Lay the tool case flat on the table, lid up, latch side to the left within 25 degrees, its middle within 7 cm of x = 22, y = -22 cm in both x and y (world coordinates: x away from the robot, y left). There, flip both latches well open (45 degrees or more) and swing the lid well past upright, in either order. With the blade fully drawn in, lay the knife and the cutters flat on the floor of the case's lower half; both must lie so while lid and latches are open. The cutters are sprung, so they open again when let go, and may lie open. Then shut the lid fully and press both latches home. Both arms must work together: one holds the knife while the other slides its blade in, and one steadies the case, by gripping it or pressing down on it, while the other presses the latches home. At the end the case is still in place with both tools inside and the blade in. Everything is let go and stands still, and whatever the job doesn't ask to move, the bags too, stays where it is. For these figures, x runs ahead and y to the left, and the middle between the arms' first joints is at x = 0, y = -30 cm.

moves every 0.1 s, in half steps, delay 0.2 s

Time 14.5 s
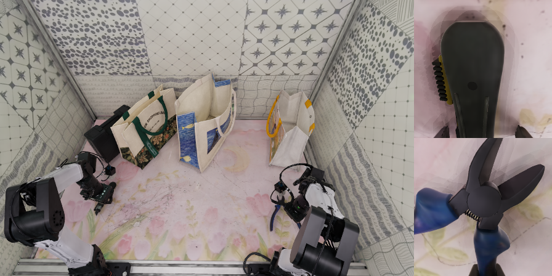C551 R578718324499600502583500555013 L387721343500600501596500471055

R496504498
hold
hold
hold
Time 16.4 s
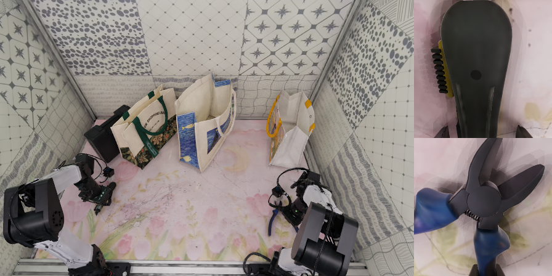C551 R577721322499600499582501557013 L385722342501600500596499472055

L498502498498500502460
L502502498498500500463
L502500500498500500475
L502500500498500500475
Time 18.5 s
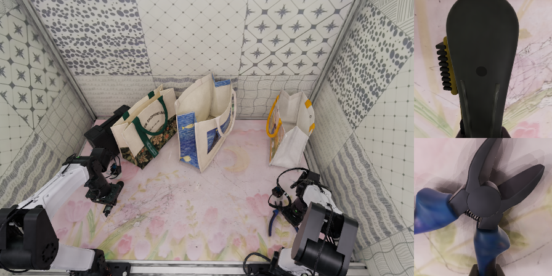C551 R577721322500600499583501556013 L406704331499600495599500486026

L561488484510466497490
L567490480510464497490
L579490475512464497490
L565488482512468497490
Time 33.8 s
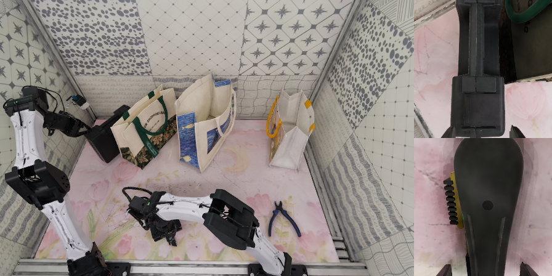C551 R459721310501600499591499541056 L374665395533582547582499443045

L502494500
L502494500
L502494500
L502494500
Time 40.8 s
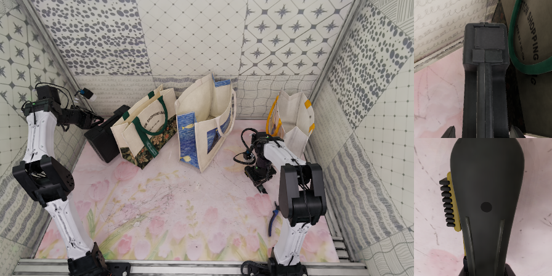C551 R548713358500600495591502541026 L381666411543568559582498443045

R501524510508500500490
R501520512508502500490
R501516514508502500490
R501514514508502500490
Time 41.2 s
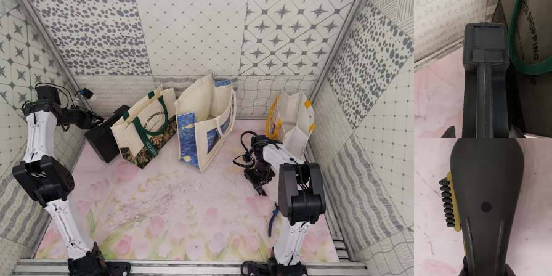C551 R548717357500600495591502542026 L381666411543568559582498443045

R501514512508502500490
R501516510508502500490
R500512508508502500490
R500506508508502500490
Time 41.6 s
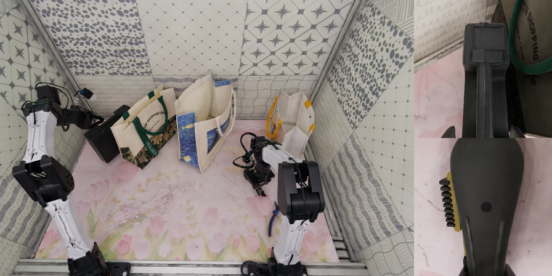C551 R548720358500600495591502542026 L381666411543568559582498443045

R501500510508502500490
R501498512508502500490
R501498510506502500490
R500496508506502500490
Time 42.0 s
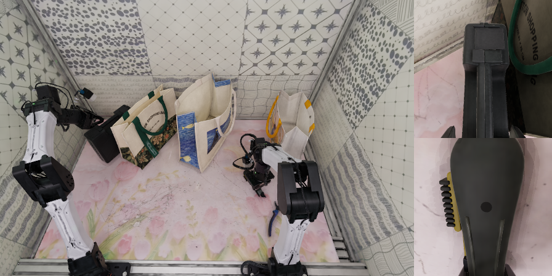C551 R548721358500600496591502542026 L381666411543568559582498443045

R500496506
R502496504
R502496504
R502496502
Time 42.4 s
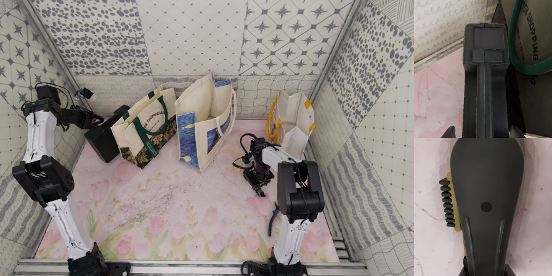C551 R548721358500600497591501542026 L381666411543568559582498443045

R502494502
R502496500
R502496500
R500496500 L513520517
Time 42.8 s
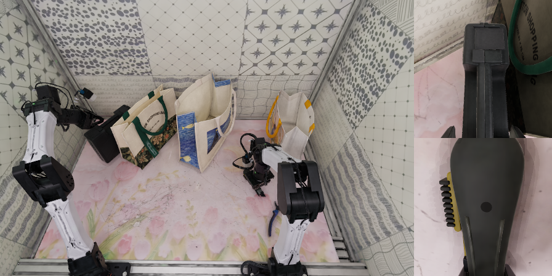C551 R548721359500600497591501542026 L381666411543568559582498443046

R500494500 L524536531502500500500
R500494500 L524536533
R500496500 L522532539
R500496500 L515522541508498504500
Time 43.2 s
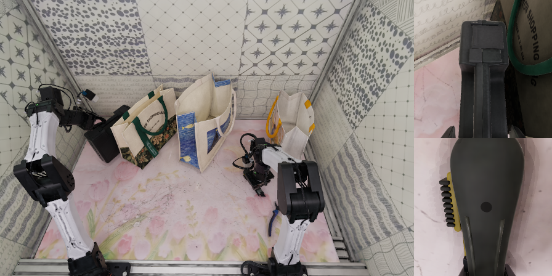C551 R548721359500600498591501542026 L384671412544569557581496442046

L511526541506498504500
L508530536
L506534534
L504540532
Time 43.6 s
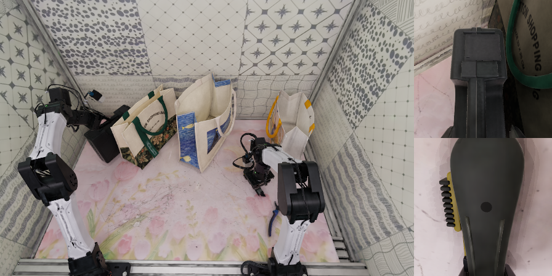C551 R548721359500600498591501541026 L388671416544567560581499441046

L502546532
L504552530
L504554530
L504554530
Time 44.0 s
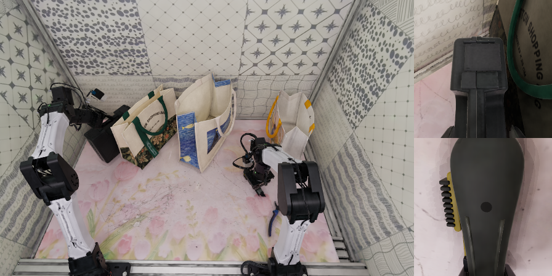C551 R548721358500600498591501541026 L388672417543567561581501441046

L504552528494498500500
L501550524494496500500
L499542520
L497536518
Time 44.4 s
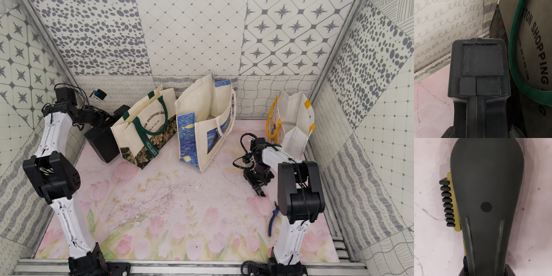C551 R548721358500600498591501541026 L390674419543567560581500441046

L497536516
L497536514
L499534512
L498528508
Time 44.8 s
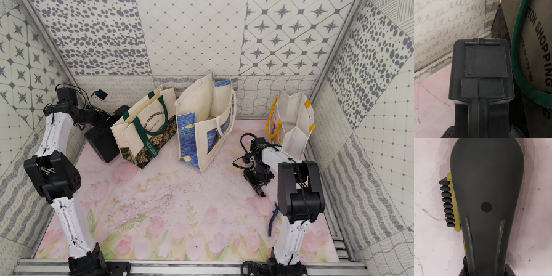C551 R548721358500600498591501541026 L389675420542567561582501442046

L500514504
hold
hold
hold
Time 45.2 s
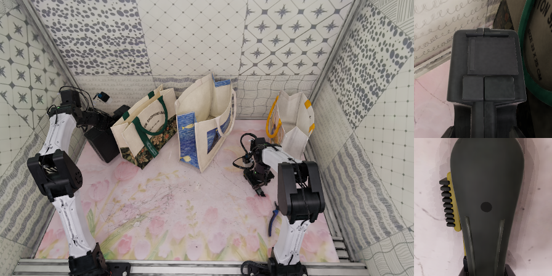C551 R548721358500600498591501541026 L389679421542568560582499443046

hold
L500498500500502500460
L500498500500502500460
L500498500500502500475
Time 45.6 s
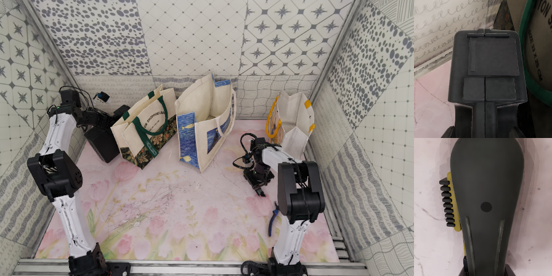C551 R548721358500600498591501541026 L389679421542568560582499443026

L500498500500502500482
L500498500500500500482
L500498500500500500482
hold
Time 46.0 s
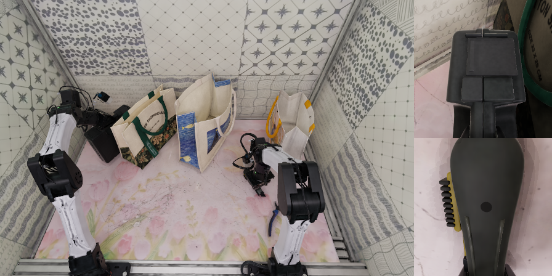C551 R548721358500600498591501541026 L389679421542568560582499443019

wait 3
L492474496502498500490
L484450495502494500490
L457444485502482500490
L434440476504474502490
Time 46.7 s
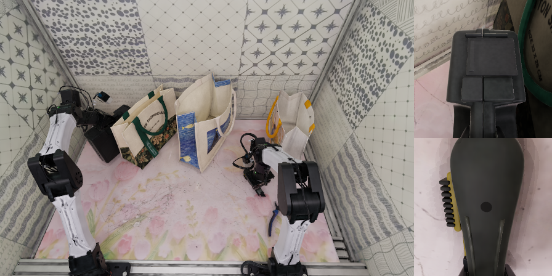C551 R548721358500600498591501541026 L389679421542569559582498443019

L435440478506474502490
L416434463508466504490
L407428452510462505490
L415426451510464507490
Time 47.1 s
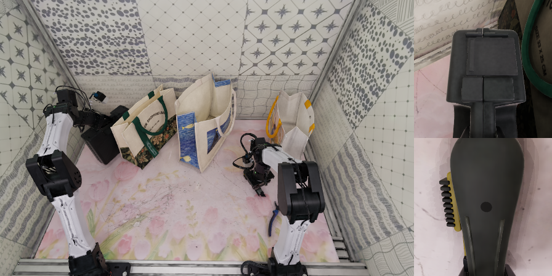C551 R548721358500600498591501541026 L382679418538571560587494451019

L430422440512470507490
L450420431517478509490
L469418418518484507490
L478418441520488507490
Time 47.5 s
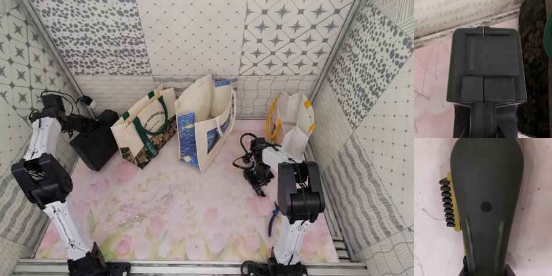C551 R548721358500600498591501541026 L373678407529574561593494463019

L487418445522492507490
L494418442527496508490
L501418424526498506490
L498412440527500508490
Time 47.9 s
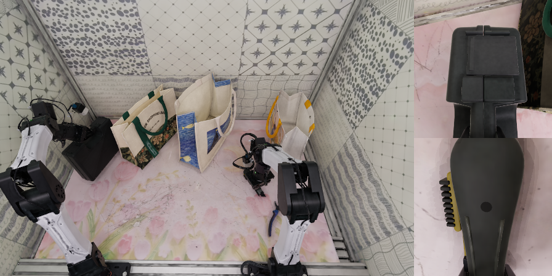C551 R548721358500600498591501541026 L372678398527575561594493467019

L498412442529502508490
L500416440529504508490
L507424421526504506490
L510424437526506504490
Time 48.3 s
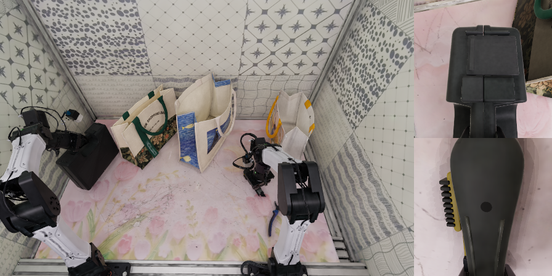C551 R548721358500600498591501541026 L371675384524575561595494470019

L520426439526512504490
L530430438526518504490
L539438423526522502490
L536440438524518501490
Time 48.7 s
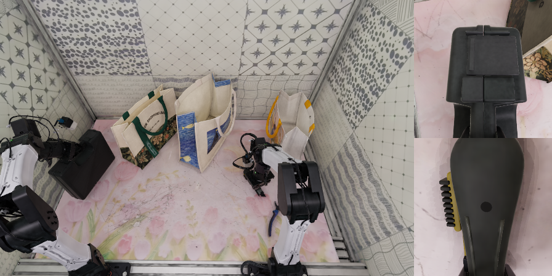C551 R548721358500600498591501541026 L372672373524575562595495468019

L551442445524528501490
L567446450524538501490
L571452452522542499490
L583454445522546499490
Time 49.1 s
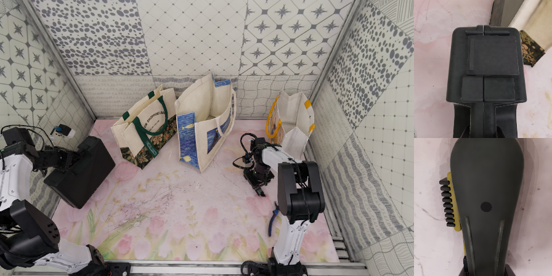C551 R548721358500600498591501541026 L376670364529574561592496461019

L589454445522550497490
L581456453522544497490
L587458451520546495490
L595462448520550493490
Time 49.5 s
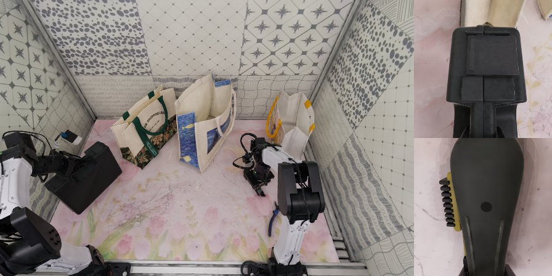C551 R548721358500600498591501541026 L384669357540574554583496444019

L587464453520544493490
L594466456517548491490
L600468460517552489490
L608470469517558489490
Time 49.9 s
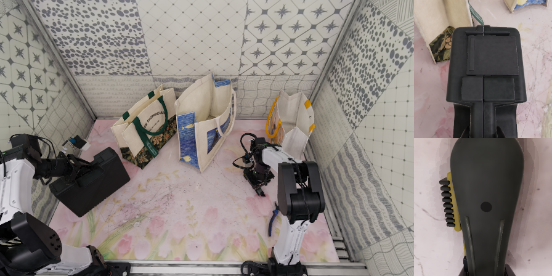C551 R548721358500600498591501541026 L395669351551574544568498426019

L611470479515558485490
L608474493513558485490
L603476506511558483490
L599474514513556485490
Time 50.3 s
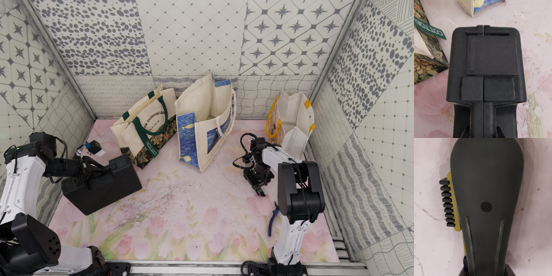C551 R548721358500600498591501541026 L408670348561574529546497411019

L599472514513554483490
L599470510511554483490
L595470506507552482490
L570466498507536482490
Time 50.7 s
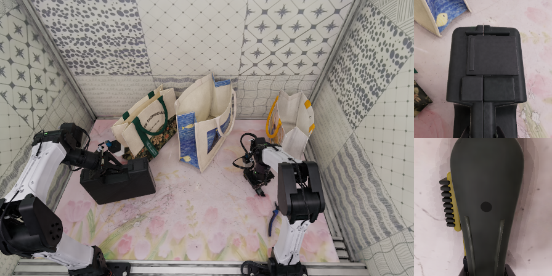C551 R548721358500600498591501541026 L422672352567574510517498401019

L545464489505520482490
L525460480503508482490
L519472483501502482490
L517484485503500482490
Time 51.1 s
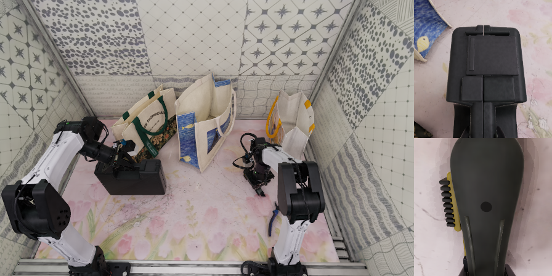C551 R548721358500600498591501541026 L429673354568573500501499400019

L517496485501500482490
L517504485501500482490
L517494489503500482490
L517490491505500482490
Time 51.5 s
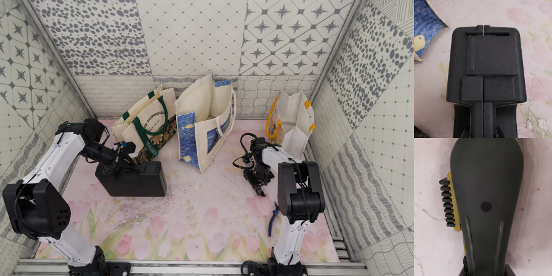C551 R548721358500600498591501541026 L429677353568573498500498400019

L518488493505500484490
L517490491505500482490
L517490489503500482490
L515496489503500484490
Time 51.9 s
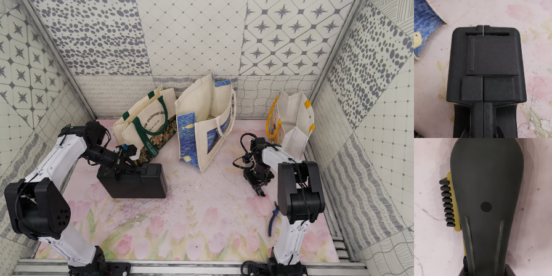C551 R548721358500600498591501541026 L429679354569572499500499400019

L513500487503500486490
L513502489503500488490
L513502489501500488490
L511502491499500488490
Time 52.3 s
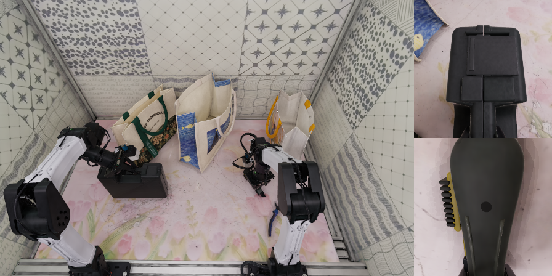C551 R548721358500600498591501541026 L429679353570571500501500400019

L512502493499500488490
L512502493499500488490
L512502493499500488490
L512502493499500488490
L512500493499500488490
L512502493499500490490
L511502491499500490532
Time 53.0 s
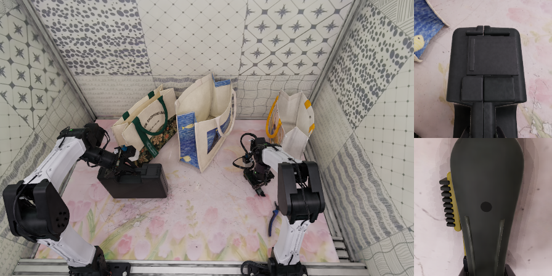C551 R548721358500600498591501541026 L429679353571570501501500400019

L511502491500500492532
L509500491500500494526
L507498490
L503496490
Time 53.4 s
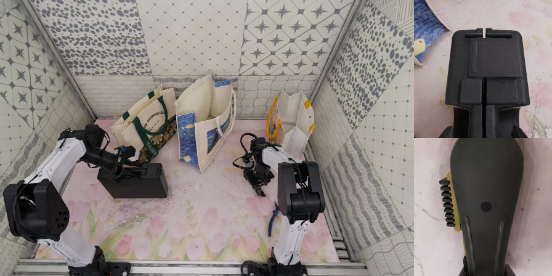C551 R548721358500600498591501541026 L430680353573568501501501400049

L502496492
L500494494
L500494494
L494464498500500506500
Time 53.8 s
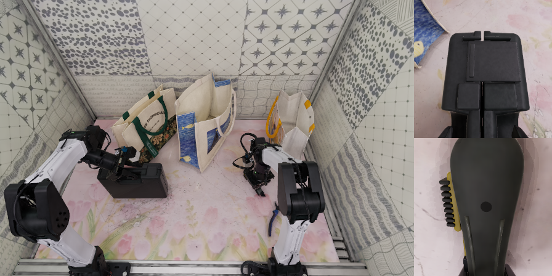C551 R548721358500600498591501541026 L431680353574567501501501400049

L488438503499498510500
L482436505499492524500
L480452501498484538500
L479482491493478547500
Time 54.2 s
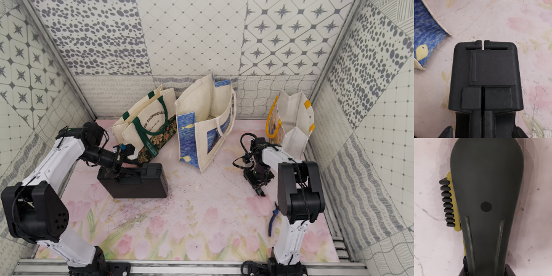C551 R548721358500600498591501541026 L430672355572569504501505400049

L476494495493472553500
L470498504495468554500
L467500510497466556500
L465498512501464556500
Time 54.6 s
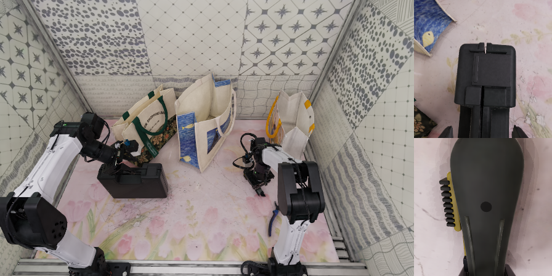C551 R548721358500600498591501541026 L430669352556582507508503400049

L463496514504464558500
L463492514506464558500
L461490516508462558500
L459490515508462558500
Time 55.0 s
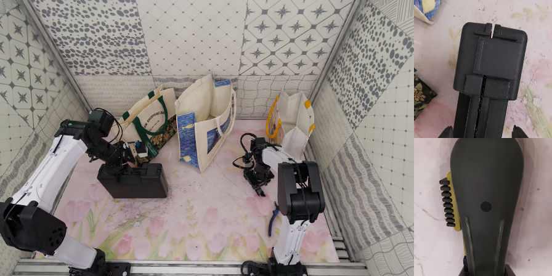C551 R548721358500600498591501541026 L429670352533594512519506402049

L457490515506462558500
L463490516502430536500
L467498518499398516500
L471504518496374498500
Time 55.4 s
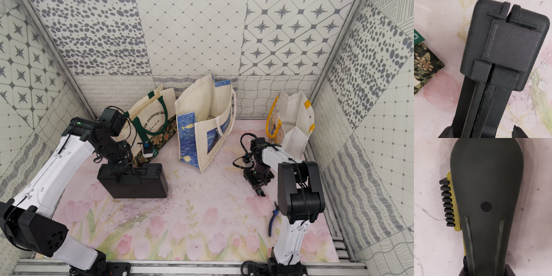C551 R548721358500600498591501541026 L427667351509598517532514406049

L479504517497362490500
L485502519499358484500
L487500521501354484500
L489500521501354482500
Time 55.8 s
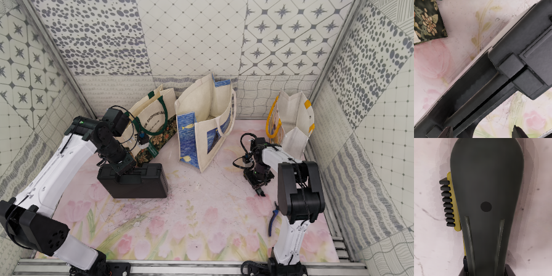C551 R548721358500600498591501541026 L425668351504598517580507440049

L489500521501352482500
L489500521501352482500
L489500521501352482500
L489500521501352482500
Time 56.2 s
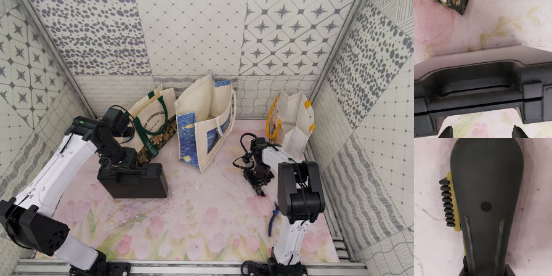C551 R548721358500600498591501541026 L425668351504598517600495504049

L489500521501352482500
L489500521501352482500
L489500521501352482500
L489500521501352482500
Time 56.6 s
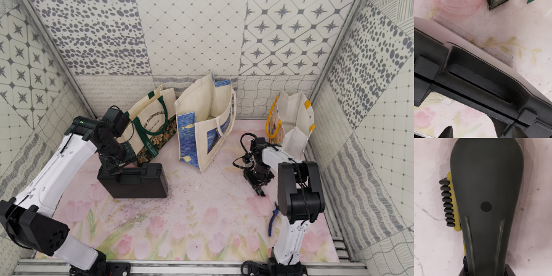C551 R548721358500600498591501541026 L425668351504598517567485572049

L489500519501352482500
L489500519501392490500
L489500519502430498500
L489500519502462504500
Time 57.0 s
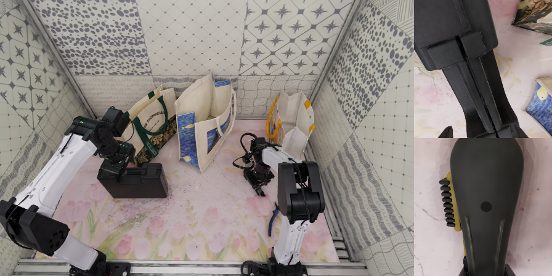C551 R548721358500600498591501541026 L425668352504598517516482597049

L489500519502480506500
L489502519502488508500
L487502517503492510500
L489502515502496508500
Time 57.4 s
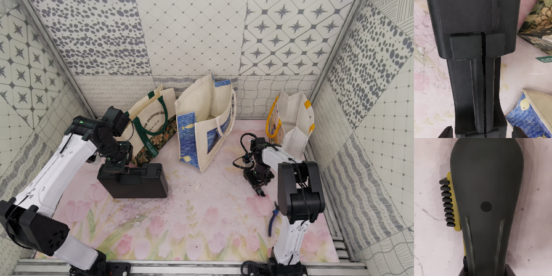C551 R548721358500600498591501541026 L425667352503598518501482598049

L491500509502498506500
L494498506
L496500504
hold
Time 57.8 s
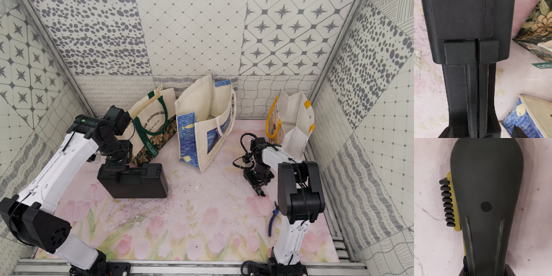C551 R548721358500600498591501541026 L424668354500598519500481598049

hold
hold
L502518502488502501500
L504534500474502500500
L504544498468502500500
